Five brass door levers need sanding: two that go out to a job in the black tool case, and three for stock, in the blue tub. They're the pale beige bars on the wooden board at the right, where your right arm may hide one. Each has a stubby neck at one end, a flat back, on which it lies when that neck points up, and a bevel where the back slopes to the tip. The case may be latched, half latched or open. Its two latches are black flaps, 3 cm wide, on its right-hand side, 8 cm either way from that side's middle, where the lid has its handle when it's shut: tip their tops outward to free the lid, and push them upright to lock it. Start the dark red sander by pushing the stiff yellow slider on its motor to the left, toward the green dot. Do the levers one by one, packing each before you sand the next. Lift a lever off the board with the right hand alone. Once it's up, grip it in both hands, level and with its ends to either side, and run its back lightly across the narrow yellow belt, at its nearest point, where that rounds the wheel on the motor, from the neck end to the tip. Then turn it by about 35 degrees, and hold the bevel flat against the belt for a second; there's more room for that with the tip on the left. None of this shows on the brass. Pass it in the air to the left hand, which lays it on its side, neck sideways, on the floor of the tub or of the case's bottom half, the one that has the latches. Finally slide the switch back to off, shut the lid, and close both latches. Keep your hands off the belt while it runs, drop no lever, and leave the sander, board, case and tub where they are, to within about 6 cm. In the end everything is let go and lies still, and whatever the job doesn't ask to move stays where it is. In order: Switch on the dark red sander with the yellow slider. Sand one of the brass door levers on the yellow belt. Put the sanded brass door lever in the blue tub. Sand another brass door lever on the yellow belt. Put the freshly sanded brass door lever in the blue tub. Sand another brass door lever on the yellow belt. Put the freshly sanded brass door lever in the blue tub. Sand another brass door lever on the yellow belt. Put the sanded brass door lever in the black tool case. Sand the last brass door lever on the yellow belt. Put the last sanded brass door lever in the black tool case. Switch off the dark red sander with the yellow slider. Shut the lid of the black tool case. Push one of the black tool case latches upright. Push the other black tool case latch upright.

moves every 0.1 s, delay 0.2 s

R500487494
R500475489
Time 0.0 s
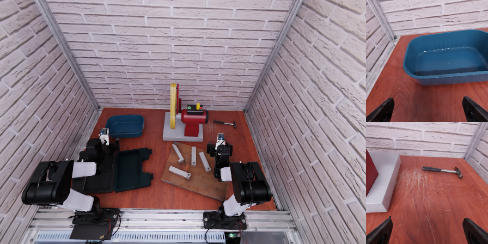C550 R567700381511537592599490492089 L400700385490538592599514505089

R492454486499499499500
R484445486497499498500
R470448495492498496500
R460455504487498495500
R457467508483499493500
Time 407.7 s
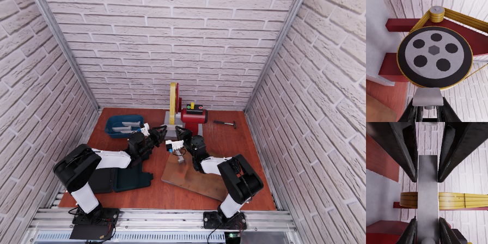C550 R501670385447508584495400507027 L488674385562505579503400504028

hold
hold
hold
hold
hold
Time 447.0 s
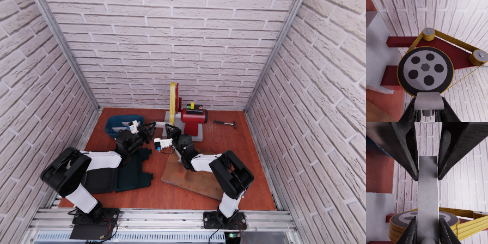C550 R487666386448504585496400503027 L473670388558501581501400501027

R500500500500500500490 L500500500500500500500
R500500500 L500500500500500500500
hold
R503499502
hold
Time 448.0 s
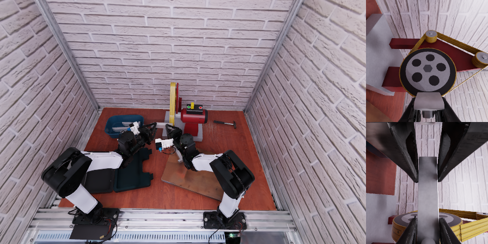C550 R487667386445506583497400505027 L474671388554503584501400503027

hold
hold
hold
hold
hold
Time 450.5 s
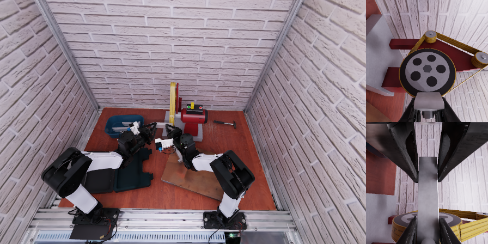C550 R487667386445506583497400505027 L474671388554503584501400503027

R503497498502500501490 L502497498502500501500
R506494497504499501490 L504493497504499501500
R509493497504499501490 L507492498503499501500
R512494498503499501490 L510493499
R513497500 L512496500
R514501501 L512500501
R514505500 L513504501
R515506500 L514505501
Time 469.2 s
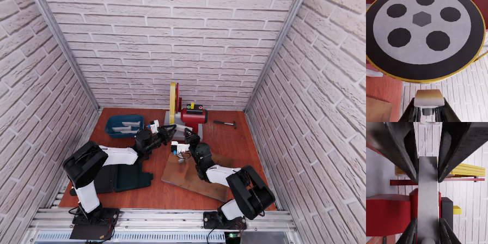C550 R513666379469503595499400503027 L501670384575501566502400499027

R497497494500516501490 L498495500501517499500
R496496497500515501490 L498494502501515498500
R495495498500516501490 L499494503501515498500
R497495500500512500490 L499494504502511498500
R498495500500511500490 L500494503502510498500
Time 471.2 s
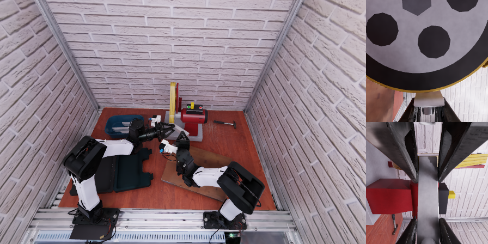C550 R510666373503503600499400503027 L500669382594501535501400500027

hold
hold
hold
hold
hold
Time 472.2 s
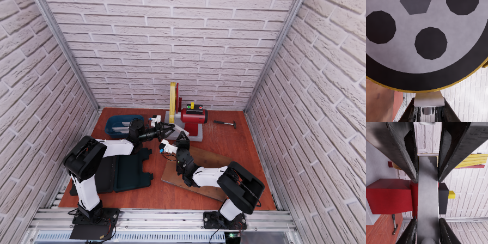C550 R510666373503503600499400503027 L500669382594501535501400499027

hold
hold
hold
hold
hold
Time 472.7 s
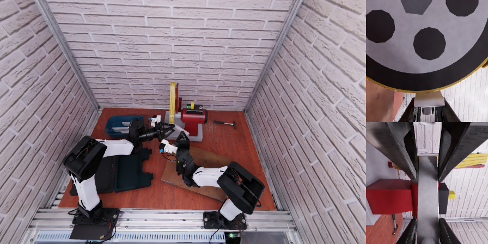C550 R510666373503503600499400503027 L500669382594500535501400499027

hold
hold
hold
hold
hold
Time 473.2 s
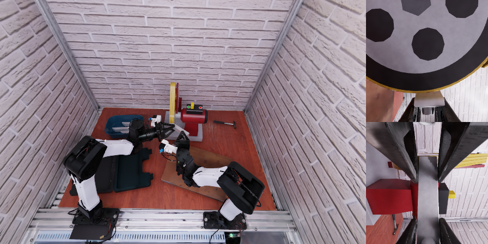C550 R510666373503503600500400503027 L500669382594500535501400499027

hold
hold
hold
hold
hold
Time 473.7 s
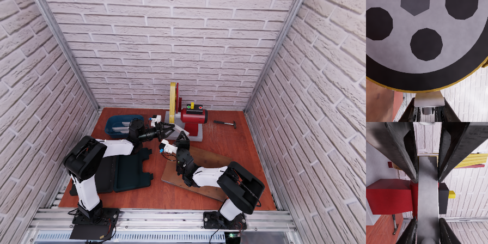C550 R510666373503503600500400503027 L500669382594500535501400499027

hold
hold
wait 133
R501500503 L500501503500500500490
R501500506 L500502505499500501490
R501500509 L500501508
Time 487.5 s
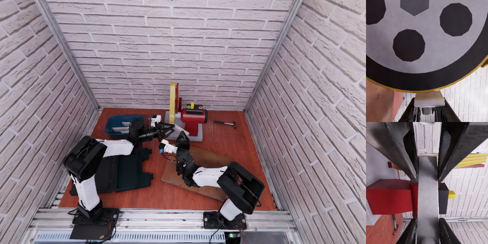C550 R510666373503503600500400503027 L500669382594500535501400499027

R500499511 L500501510
R500499509 L500501508
R500500506 L500502505
R500501504 L500503504
R500501504 L500503504
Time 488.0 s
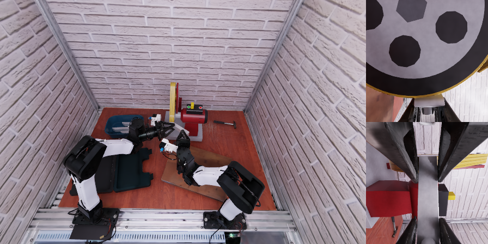C550 R510665375502503600500400503027 L500668384593501536501400499027

R500501504 L500503504
R500501504 L500503504
R500501504 L500503503
R500501503 L500502502
R500497503 L500498502
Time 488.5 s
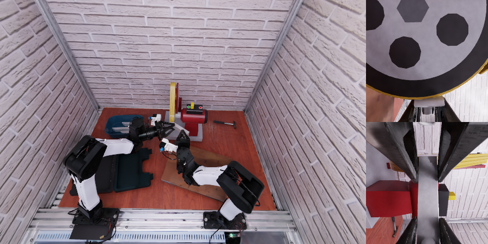C550 R510665375502503600500400503027 L500668384593501536501400499027

R500495502 L500496502
R500495502 L501495502
R500495502 L501495502
R500495501 L501496502
R499496501 L501496501
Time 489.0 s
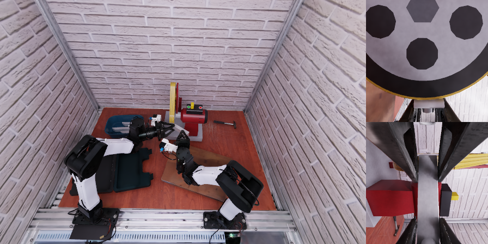C550 R510667375503505600500400505027 L500670384594502534502400501027

R500500500500500500490 L500500500500500500490
R500500500
hold
hold
hold
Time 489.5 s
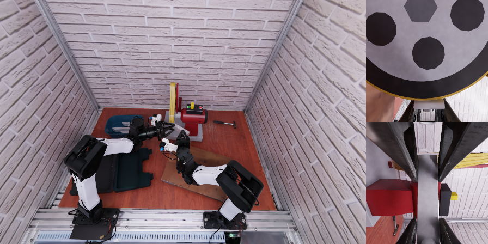C550 R510666376503504600500400504027 L500670384594502533502400501027

hold
hold
hold
hold
hold
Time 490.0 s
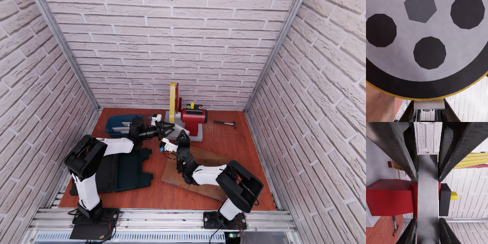C550 R510666376503504600500400504027 L500669384594502533502400501027

hold
hold
hold
hold
hold
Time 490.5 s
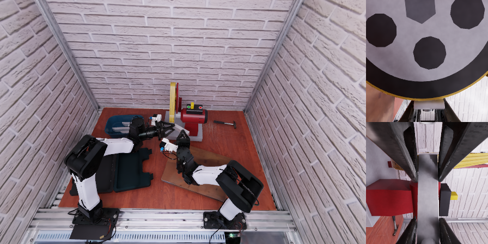C550 R510666376503504600500400504027 L500669384594502533502400501027

hold
hold
hold
hold
hold
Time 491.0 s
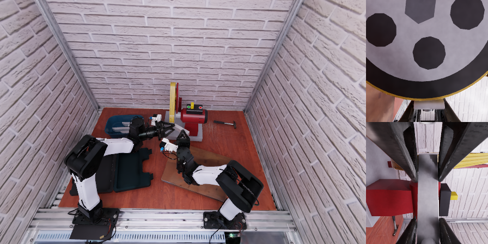C550 R510666376503504600500400504027 L500669384594502533502400501027

hold
hold
hold
hold
hold
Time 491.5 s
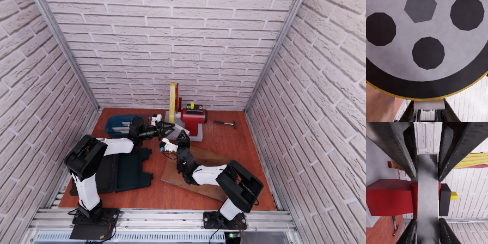C550 R510666376503504600499400504027 L500669384594502533502400501027

hold
hold
hold
hold
hold
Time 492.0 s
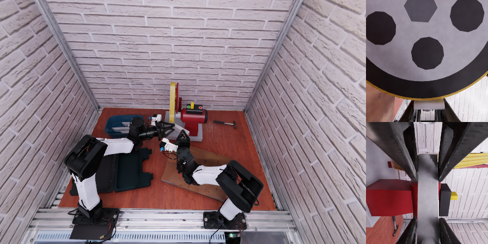C550 R510666376503504600499400504027 L500669384594502533502400501027

hold
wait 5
R498499491500501499490 L500499492500502499490
R497497482500503499490 L499497484500503498490
R499497478500503499490 L499498480500503499540
R502497475500504500490 L499497478500503499540
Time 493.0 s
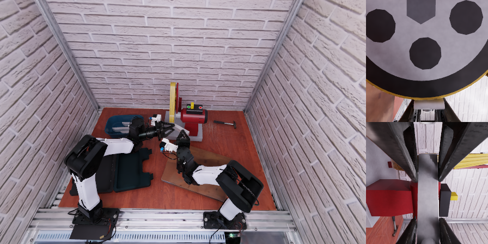C550 R510666376503504600499400504027 L499670384594501534501400501027

R504498472499503500490 L500495475502505500540
R507502467498503500490 L498492472504507499518
R504505470493502503490 L496491475505508499510
R503508476488502506490 L496492478505509499500
R501510485483502510490 L496494484504510499500
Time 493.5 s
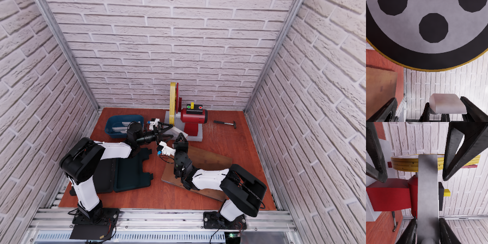C550 R508664369504503600499400503027 L498671378594502534501400503081

R498510491479502513490 L495496486504511499500
R496511492477501514490 L493497489504512500500
R496516491475500514490 L491500491503512500500
R497521490473499514490 L492502490502507500500
R498523490472499514490 L494503490502503500500
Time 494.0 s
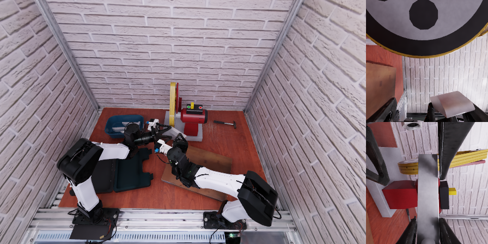C550 R506661366503520598515403520027 L495670375596499529499400500082

R499521489473499514490 L496505489501498500500
R500520489473500514490 L497503490501495500500
R499518490473501515490 L497499492502491499500
R499516491474501515490 L496496493503488499500
R498516491474501515490 L496496495502486499500
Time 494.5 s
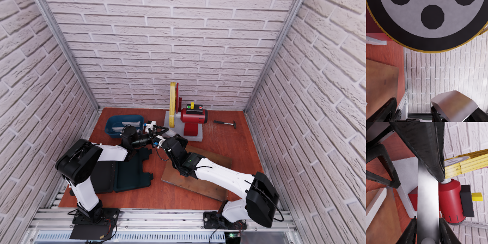C550 R502664366492547588532418547027 L492673374595499532499400500082

R497517490474501515490 L495497496502485499500
R495517489473500515490 L495496499503484499500
R493518488472499514490 L494496499503483499500
R493518487472499514490 L494496500503483499500
R493517486472498515490 L493495500503482498500
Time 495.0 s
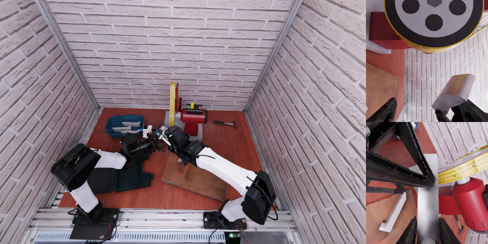C550 R500665367481566573547441566027 L491674372586499550499400500083

R493516485472498515490 L493495501503482498500
R492515485472498515490 L492496501503482499500
R491513484474498514490 L492495501502483499500
R490513483474498514490 L492494501502484499500
R492512482478498511490 L494494501503487499500
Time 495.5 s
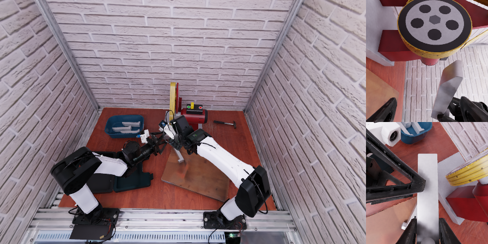C550 R499668369466578553556471578027 L489675372572498569499400499083

R493511483481498509490 L495496500502490500500
R495509483486498506490 L497497501502490500471
R496508484489498503490 L500499501501489501471
R497506485492499501490 L502499501501486501485
R498506486493499500490 L503500503500483501500
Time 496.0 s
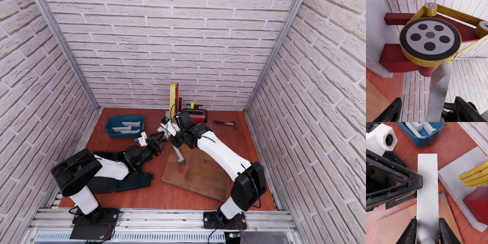C550 R496670368455580539557492581027 L486674373559496581497400497062

R499507487493499500490 L503500506500484501500
R499507487493499500490 L502499508500486502500
R499506489495499500490 L501499507501491502500
R500504492496500500490 L502501505500496503500
R500503496 L505503503500500503500
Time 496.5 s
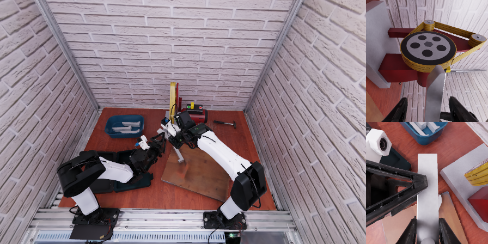C550 R496671366454581536557496582027 L486673373543495590496400497054

R500502497 L508503501500502503500
L509502501500503503500
L508502500500503503500
L507503499500503503500
L505504499499503503500
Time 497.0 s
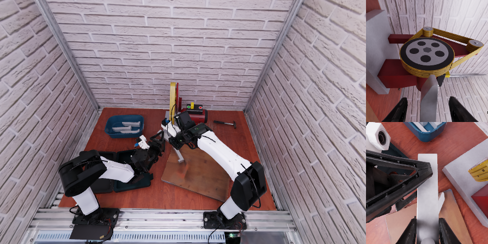C550 R496672365454582533558499582027 L485673374537495593496400496054

L504504499499502502500
L503502499
hold
hold
hold
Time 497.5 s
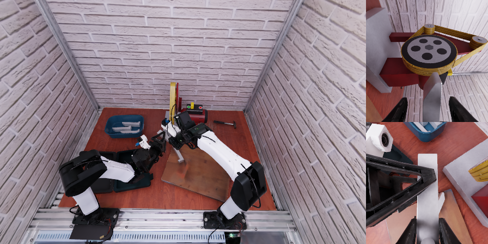C550 R496672365454582533558499582027 L486674374539496592499400497054

hold
hold
hold
hold
hold
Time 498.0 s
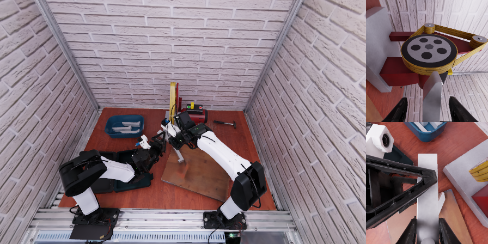C550 R496672365454582533558499582027 L487674374540496592499400497054

hold
hold
hold
hold
hold
